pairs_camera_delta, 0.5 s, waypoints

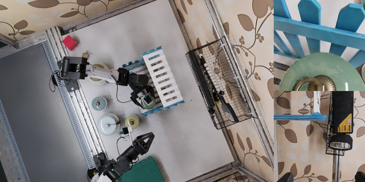R 67 212 997, 75 -66 5, 1 -7 -100, 76. L 59 58 1191, 50 69 51, -79 61 -6, 80. Camera 1296, 0 -5 -100

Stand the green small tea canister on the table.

R: rotation rx=-0.1 ry=-0.1 rz=+0.0 grip=+1 | L: position x=-95 y=-3 z=-23 rotation rx=-0.7 ry=+1.2 rz=+5.7 grip=-41
